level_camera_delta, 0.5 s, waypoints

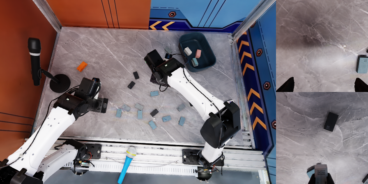R 119 706 295, 12 95 28, 95 -3 -30, 15. L -205 716 175, 5 96 26, 98 0 -18, 86. Camera 818, 0 95 31, 100 0 0

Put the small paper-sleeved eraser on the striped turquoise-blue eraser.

R678465604505441503494 L500500500500500500501
